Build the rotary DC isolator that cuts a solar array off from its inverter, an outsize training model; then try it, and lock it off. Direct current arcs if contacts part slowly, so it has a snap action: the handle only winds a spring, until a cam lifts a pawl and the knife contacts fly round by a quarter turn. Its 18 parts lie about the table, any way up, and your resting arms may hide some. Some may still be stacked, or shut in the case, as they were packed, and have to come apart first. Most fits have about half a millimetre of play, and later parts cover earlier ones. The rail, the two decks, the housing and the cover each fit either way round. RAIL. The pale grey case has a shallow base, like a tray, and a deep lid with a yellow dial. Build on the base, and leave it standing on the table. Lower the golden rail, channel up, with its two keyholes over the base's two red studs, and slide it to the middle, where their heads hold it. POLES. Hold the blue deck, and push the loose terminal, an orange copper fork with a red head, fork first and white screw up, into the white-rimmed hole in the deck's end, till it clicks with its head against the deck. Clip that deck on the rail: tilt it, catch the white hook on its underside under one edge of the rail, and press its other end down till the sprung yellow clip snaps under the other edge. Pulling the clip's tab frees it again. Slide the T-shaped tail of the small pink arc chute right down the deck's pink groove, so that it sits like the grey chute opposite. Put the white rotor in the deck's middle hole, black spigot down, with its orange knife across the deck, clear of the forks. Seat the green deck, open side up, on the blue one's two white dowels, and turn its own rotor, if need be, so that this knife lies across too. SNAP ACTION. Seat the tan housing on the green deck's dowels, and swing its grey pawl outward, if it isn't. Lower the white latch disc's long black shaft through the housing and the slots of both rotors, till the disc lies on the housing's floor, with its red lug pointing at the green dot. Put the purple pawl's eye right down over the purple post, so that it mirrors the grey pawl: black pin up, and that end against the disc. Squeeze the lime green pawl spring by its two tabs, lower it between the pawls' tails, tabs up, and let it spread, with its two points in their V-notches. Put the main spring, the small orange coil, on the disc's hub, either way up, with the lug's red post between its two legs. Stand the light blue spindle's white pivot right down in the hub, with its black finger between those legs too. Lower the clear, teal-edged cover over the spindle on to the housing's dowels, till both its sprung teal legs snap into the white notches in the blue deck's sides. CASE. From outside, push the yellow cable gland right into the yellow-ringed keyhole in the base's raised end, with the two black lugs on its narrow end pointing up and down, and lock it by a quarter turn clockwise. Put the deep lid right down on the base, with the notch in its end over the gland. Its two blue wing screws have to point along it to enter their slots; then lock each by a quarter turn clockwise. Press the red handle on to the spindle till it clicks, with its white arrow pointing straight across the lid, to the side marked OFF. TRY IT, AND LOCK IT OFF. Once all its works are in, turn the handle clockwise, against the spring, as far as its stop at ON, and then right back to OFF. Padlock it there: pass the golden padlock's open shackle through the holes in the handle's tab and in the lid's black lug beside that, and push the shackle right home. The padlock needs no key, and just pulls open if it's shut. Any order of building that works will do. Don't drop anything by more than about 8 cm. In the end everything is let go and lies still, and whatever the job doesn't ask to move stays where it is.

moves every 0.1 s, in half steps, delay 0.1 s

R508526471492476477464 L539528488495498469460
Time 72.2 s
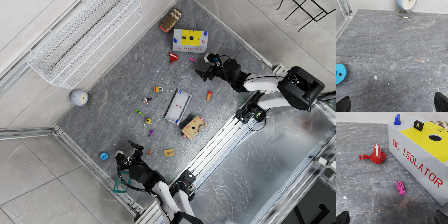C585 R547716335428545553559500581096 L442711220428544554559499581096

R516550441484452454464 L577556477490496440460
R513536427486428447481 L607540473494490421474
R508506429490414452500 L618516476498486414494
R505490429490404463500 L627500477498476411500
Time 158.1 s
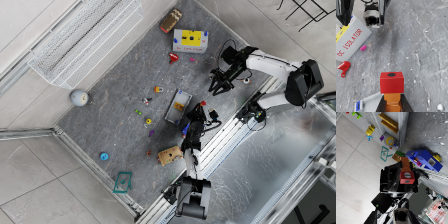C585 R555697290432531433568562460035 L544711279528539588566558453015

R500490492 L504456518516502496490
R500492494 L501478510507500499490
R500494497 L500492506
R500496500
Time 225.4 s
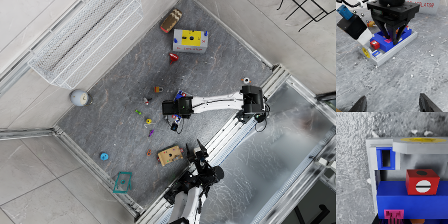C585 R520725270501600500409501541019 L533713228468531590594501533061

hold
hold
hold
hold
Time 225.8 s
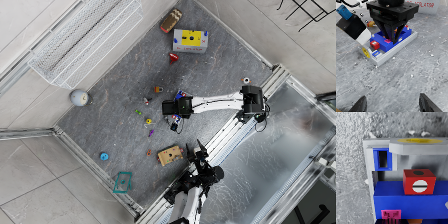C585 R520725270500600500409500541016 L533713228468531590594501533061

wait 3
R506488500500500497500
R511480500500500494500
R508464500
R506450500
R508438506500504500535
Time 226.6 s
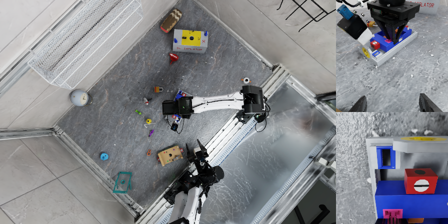C585 R520724270501600500409501541016 L533713228468531590594501533061

R515434513501508501535
R545426527503518500519
R565416540506526500500
R593418555507538499500
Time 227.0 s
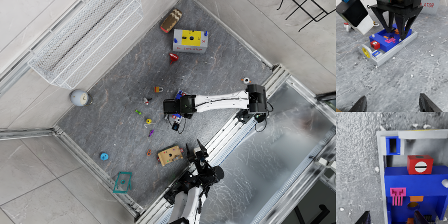C585 R524718271502600500410502544050 L533713228468531590594501533061

R610426561509546495500
R627444567509556492500
R634456572510562490500
R633468570509564489500
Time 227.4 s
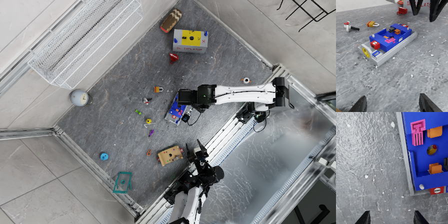C585 R541708280504600502422502563050 L533713228468531590594501533061

R623474566509562489500
R600482554509554492500
R585486543509544492500
R561488530507532493500
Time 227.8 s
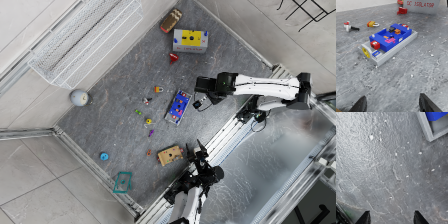C585 R559705290509600503444503583050 L533713228468531590594501533061

R546490522506524494500
R538490519504520493500
R539490521504520493500
R559490530506528492500
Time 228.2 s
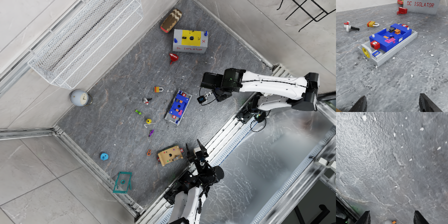C585 R566705293511599503454503589050 L533713228468531590594501533061

R581492539507536490500
R609496557509548489500
R624498567510556488500
R632510573510558488500
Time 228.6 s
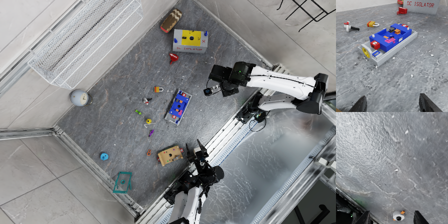C585 R578706300515599502473502596050 L533713228468531590594501533061

R632518573510556488500
R620532565509546489500
R604542561507536490500
R585546549506524492500
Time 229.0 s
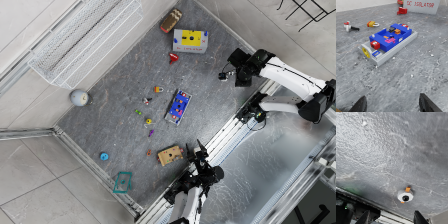C585 R599711310520598498508500600050 L533713228468531590594501533061

R574546543503518492500
R556536533502510493500
R543528525499506493500
R524514516
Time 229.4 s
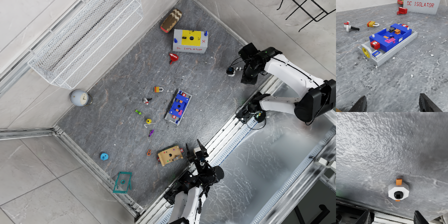C585 R611718315522597495523500597050 L533713228468531590594501533061

R514504512
R507498507
R507498504
R508496503
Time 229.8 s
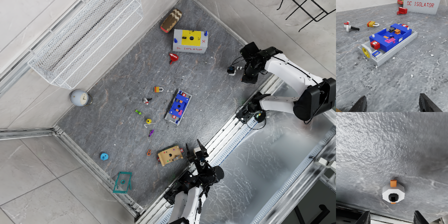C585 R612720316522597495523500597050 L533713228468531590594501533061

R508496503
R507496502
R504496502
R503494500
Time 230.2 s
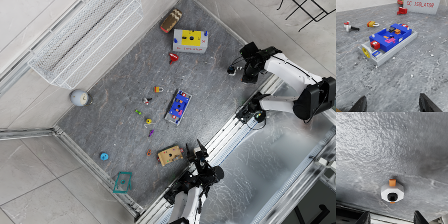C585 R613720316524597495522500598050 L533713228468531590594501533061

R501494501
R500494503
R498496504
R497498503
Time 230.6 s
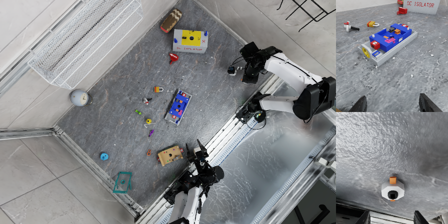C585 R613720316525597494522500598050 L533713228468531590594501533061

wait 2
R503514503501500501500
R504530504504502502500
R507540504
R509546497
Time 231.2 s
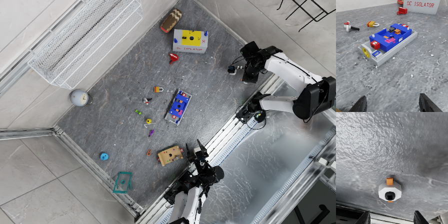C585 R614721317524597495523499597050 L533713228468531590594501533061

R507534499
R506530500
R506528500
R507532496
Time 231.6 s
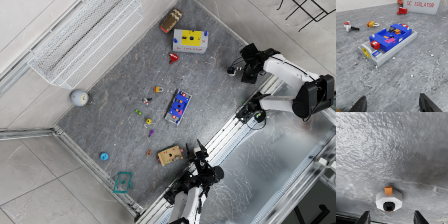C585 R614725317524597496523499597050 L533713228468531590594501533061

R507530493
R507528493499500499500
R507528493
R509528492
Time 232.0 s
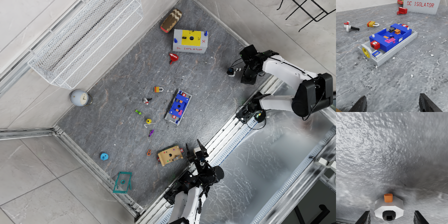C585 R615728317524597495523499597050 L533713228468531590594501533061

R507522490
R504516493
R503512494
R504510493
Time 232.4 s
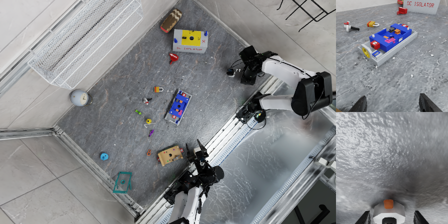C585 R616730317524597495523499597050 L533713228468531590594501533061

R504510493
R505510490
R504508493
R502506496
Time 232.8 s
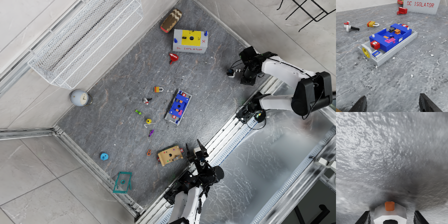C585 R616731316525597495523499597050 L533713228468531590594501533061

hold
R500500500500500500494
R500500500499500501494
R500500500499500501488
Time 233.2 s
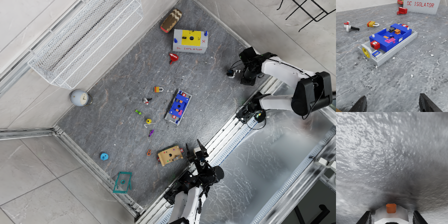C585 R616731316525597495523499597046 L533713228468531590594501533061

R500500500499500501488
R499500499500500500488
R499500499500500500488
R499500499500500500488
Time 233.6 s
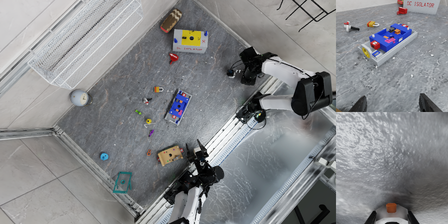C585 R616731316525597495523499597034 L533713228468531590594501533061

R499500499500500500494
R499500499500500500494
R499500499500500500494
R500500500500500500504
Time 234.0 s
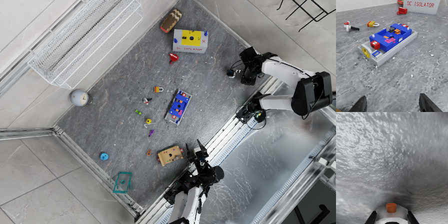C585 R616731316525597495523499597033 L533713228468531590594501533061

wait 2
R503476486493500498500 L514516506478510485500
R508450473489502497500 L525530512456520468500
R505418476493502498500 L527508535452520441500
R497394489501500504500 L527484549455518424500
R490380495508500509500 L535478549463526417500
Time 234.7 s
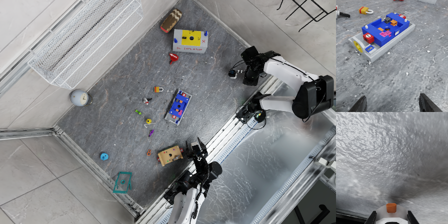C585 R617725314526596492523501597033 L533713233477548585594488532061

R487376493510502510500 L551480542468534414500
R476386487509502519500 L555476544477540406500
R468400481509504524500 L551458554487540399500
R446414472510506540500 L541442566497540392500
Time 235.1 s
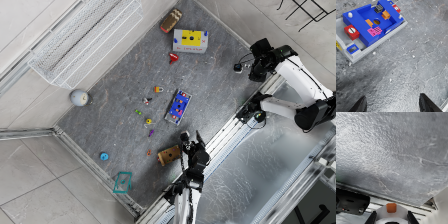C585 R615707315519598502524494597033 L532710241504563577584456532061

R423420468514506553500 L539428573506540390500
R399424463518504571500 L539420576513542391500
R382424460522502584500 L536412576518544394500
R374432457519498592500 L531412573518546403486
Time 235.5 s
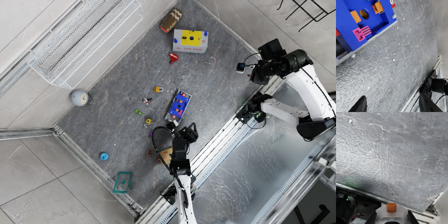C585 R605696310496599510526491596033 L530709252540558571554422533061

R367440458517496597500 L522414570517546410486
R368456457510490595500 L518420563516544424492
R370460455506486594500 L514426553516540435500
R374456460500480591500 L510438537514534451500
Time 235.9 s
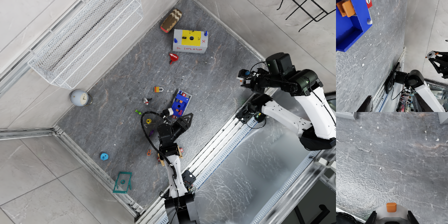C585 R590690301456588518525493597033 L530705264568535565520407529047

R377444463500476591500 L508448526512528464500
R374430465499468589500 L507454513512522478500
R369420464500458591500 L507460504512516486500
R365412457499448595500 L506466500512512492500
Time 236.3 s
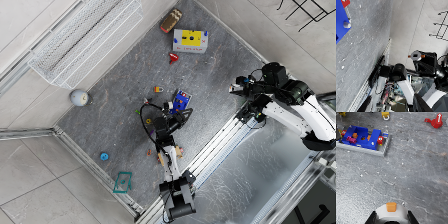C585 R575691293427568507514505599033 L530702269578522559507404527047

R367406450500440599500 L504474499510510493500
R373408439499432598500 L503476500509510495500
R380412435499426595500 L501480499509508495500
R394432435496428581500 L500482500507506496500
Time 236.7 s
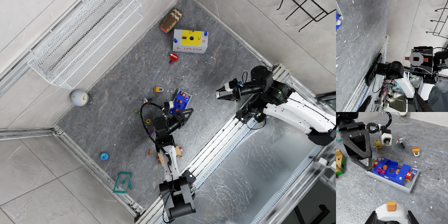C585 R558690286410541482487514598033 L530700269580519557505403525047

R403450432494428572500 L500488500506504497500
R417466438494436564500 L500494500
R429478443496442556500
R449486455501454551500
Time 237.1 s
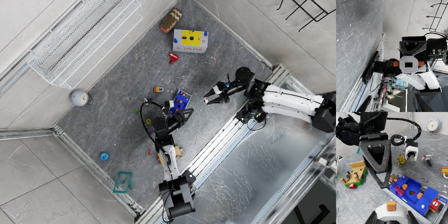C585 R546695280413523457462522590033 L531698268582516556504403522047

R466488464506462547500
R478488474507472540500
R488484481508480534500
R493470487510486531500
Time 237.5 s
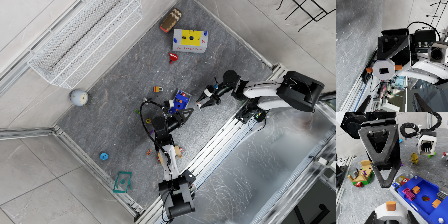C585 R540703275419515444448526581033 L531698268582516556504403522047

R497466489509490527500
R500460492509492524500
R500466492508492520500
R500472492507492516500
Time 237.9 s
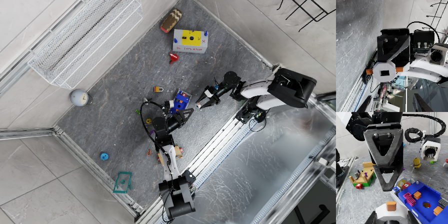C585 R540703275419511442445522581033 L531698268582516556504403522047

R500474492507494516500
R500476494507494513500
R499482496504496510500
R499488499503498506500
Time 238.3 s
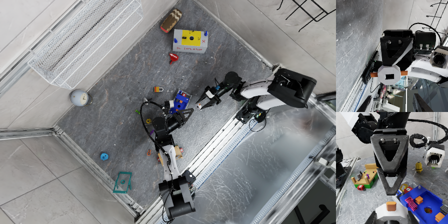C585 R540701274420509440442518580033 L531698268582516556504403522047

R499490501
R497494503
R497496503
R497496503
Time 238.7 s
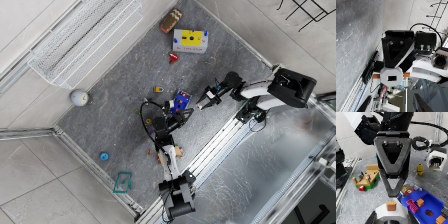C585 R540700274421507439441516579033 L531698268582516556504403522047

R497496503
R497496503
R497498503
R497500503
hold
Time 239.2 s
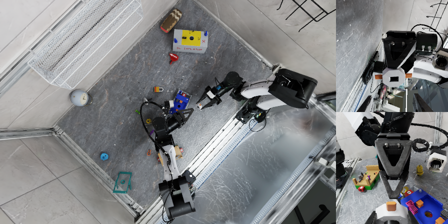C585 R540699274421507439441515579033 L530698269581516556504403522047

R499504501
R499504501
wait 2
L517500509500498506500
L528502515500496508500
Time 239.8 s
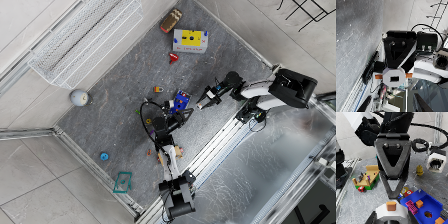C585 R540699274421507439441516579033 L530698269581516556504403522047

L531500518500496508500
L534498515501496507500
L528496515501496504500
L522494515
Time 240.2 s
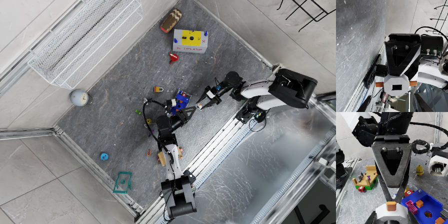C585 R540699274421507439441516579033 L534699271579520558507403523047

L518492513
L517492512
L519494512
L522496512
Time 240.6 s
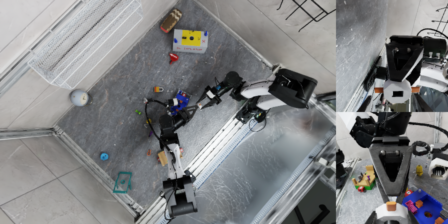C585 R540699274421507440441516579033 L536700272578521559507403525047

L524494513504502502500
L518492510
L513490507506502500500
L513488507506502500500
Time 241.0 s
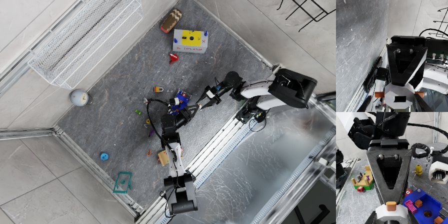C585 R540699274420507440442516580033 L537701273578521559508404525047

L513488507506502500500
L514488506506502500500
L514488506506502500500
L511488506507502502500
L513488505507504502500
R502498496 L513488505507504502500
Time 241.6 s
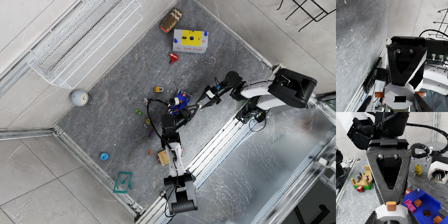C585 R539699274420508441442516580033 L537701274578521559507404526046

R502498496 L511488503507504502500
R502498496 L511488503506504500500
R500498494 L510488502506504500500
R500498494 L510488502506504500500
R502498493 L511488500507504502500
R502498493 L511488500506504500500
R502498493 L511488500506504500500
R502498493 L511488500506504500500
R502498493 L511488500507504502500
R502498493 L506488497506504500500
R502498493 L499488496506504500500
R502498493 L500488494506504500500
R502498493 L496486493506504500500
R502498493 L493486490506504500500
R502498493 L489484488507502502500
R500498494 L486484485507502502500
R502498496 L488484487506502503500
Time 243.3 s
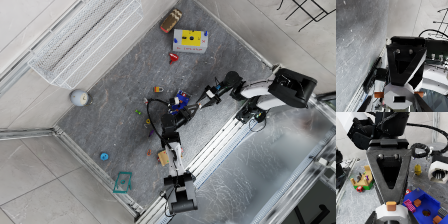C585 R539699274420508441442516580033 L537700274578521559507403525046

L488486487
L489486488
L488486490
L488486490
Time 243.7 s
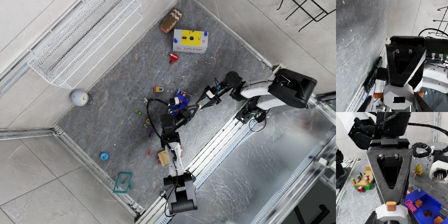C585 R539699274420508440442516580033 L537700273579521558508403524046

L488486490
L493486490
L495490491
R500500506 L495502491
